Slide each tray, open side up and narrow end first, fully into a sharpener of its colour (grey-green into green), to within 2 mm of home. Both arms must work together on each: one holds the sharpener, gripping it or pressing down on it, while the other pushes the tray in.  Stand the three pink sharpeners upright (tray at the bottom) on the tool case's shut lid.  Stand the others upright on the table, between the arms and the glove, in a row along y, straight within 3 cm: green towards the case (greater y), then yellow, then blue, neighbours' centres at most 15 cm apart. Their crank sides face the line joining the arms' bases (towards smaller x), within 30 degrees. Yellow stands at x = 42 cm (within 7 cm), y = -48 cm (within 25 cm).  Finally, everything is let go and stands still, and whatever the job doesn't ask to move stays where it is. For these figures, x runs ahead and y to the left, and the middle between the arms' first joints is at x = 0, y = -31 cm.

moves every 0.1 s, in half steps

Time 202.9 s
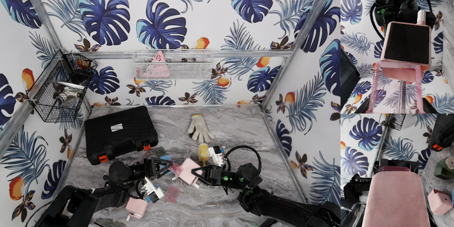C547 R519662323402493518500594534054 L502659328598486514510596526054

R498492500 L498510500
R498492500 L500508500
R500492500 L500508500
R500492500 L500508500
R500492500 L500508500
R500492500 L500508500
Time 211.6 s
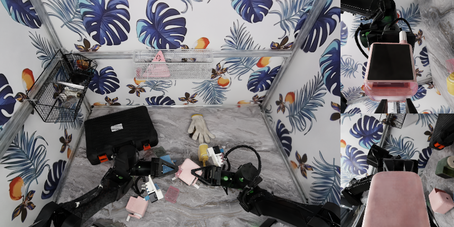C547 R519661322402493517499594534054 L506662325600507500494595531020

L492488492506506496500
L478484503506506496500
L463478516506508496500
L455472524506508496500
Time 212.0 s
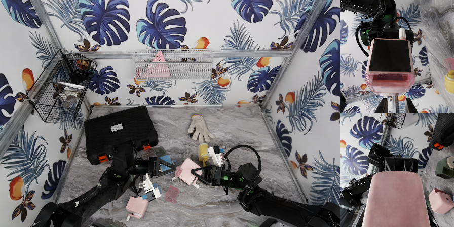C547 R519661322402493517499594534054 L504662326600507499494595530020

L459468526510508496500
L471476515508510496500
L476484509508510496500
L480486507506508498500
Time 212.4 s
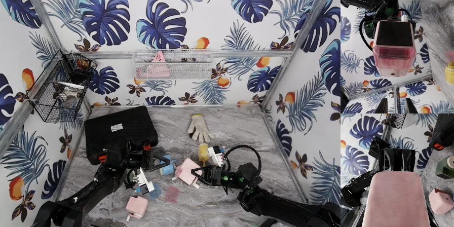C547 R519661322402493517499594534054 L498659331600506499495595530020

L480484507508506498500
L482480507510506498500
L482484505510506498500
L484486507508506498500
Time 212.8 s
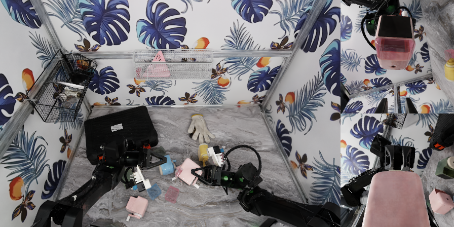C547 R519661322402493517499594534054 L496658333600505499496595530020

L484484507510506498500
L486484505510506498500
L490486502510504500500
L494486500510504500500
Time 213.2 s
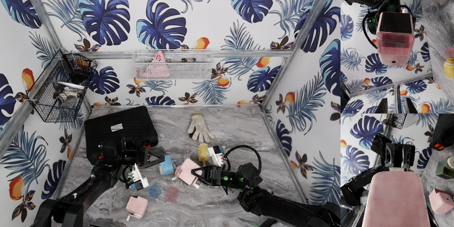C547 R519661322402493517499594534054 L494658334600504498496596529020

L496488500510504500500
L496488500510504500500
L496488500510504500500
L498490500510504500500
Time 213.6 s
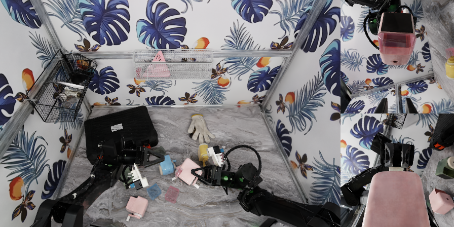C547 R519661322402493517499594534054 L493657334600504497497595531020

L498492500508502500500
L500496500
hold
hold
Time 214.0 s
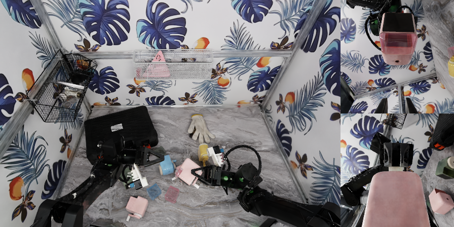C547 R519661322402493517499594534054 L493656334600503497498594533020

hold
hold
hold
R489508512490512494490
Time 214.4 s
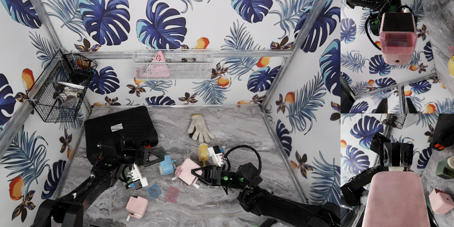C547 R519661322402493517499594534054 L493656334600503497498594534020

R481514523481522487490
R478528533477534481490
R486544541477544477490
R496566542485552473490
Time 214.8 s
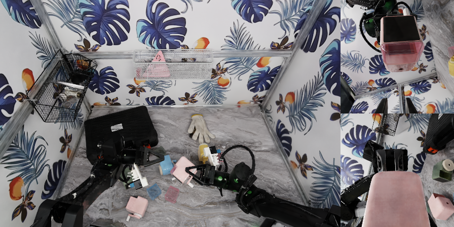C547 R514662324404500528508596527054 L493656334600503497498594534020

R506578538495556472490
R520572533507556470490
R533572528514556467490
R545570520516554463490
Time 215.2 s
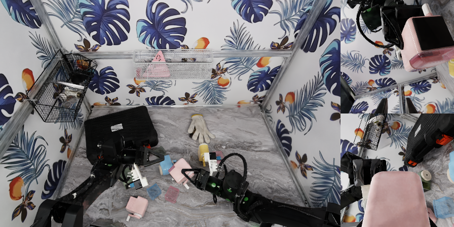C547 R513669326412509546523594526054 L493656334600503497498594534020

R551560514518552461490
R557550513520550459490
R559550513518548455490
R564550511516548449490
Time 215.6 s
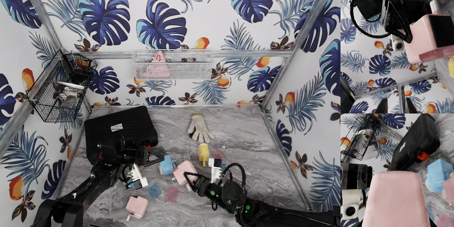C547 R517673326426516566544585529054 L493656334600503497498594534020

R568552509515546447490
R572544507513544445490
R572534507513544445490
R572520507511542444490
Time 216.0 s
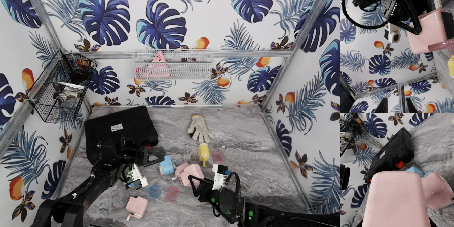C547 R523677325441524577564572526054 L493656334600503497498594534020

R572512505511542442490
R578510506509540440490
R582512504505538438490
R588520502503536434490
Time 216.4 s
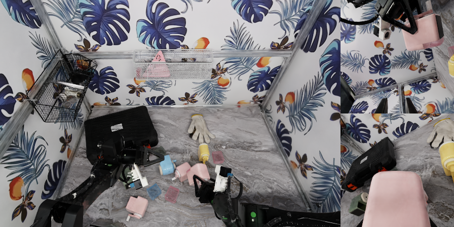C547 R529674324462532587583553518054 L493656334600503497498594534020

R590524500501534434490
R592540498499530432490
R592552496497528430490
R588574496497522432490
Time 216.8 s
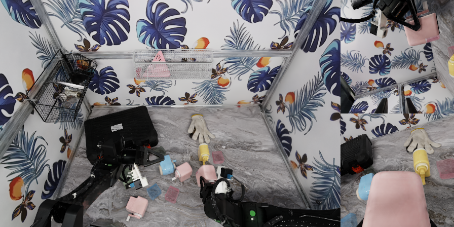C547 R536677324478540589594532509054 L493656334600503497498594534020

R584586496499518434490
R572572497501514448490
R564580497502510458490
R554580499504508468490
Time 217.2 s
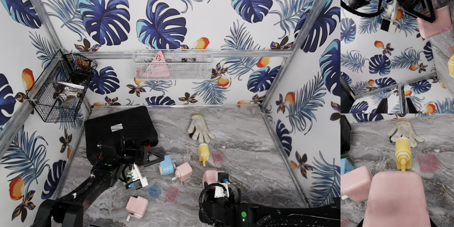C547 R542687323491546588599511504054 L493656334600503497498594534020

R546578500505508474490
R538560502507506480490
R530544503509506488490
R528536505508506492490
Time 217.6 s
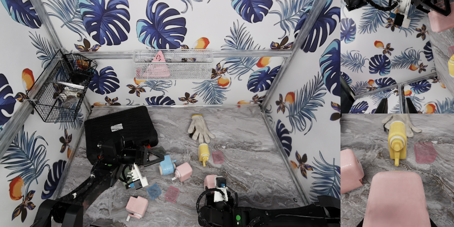C547 R545698322495548588600504504054 L493656334600503497498594534020

R528534505508506490490
R530532503509506488490
R532526504507506486490
R534524504507506486490
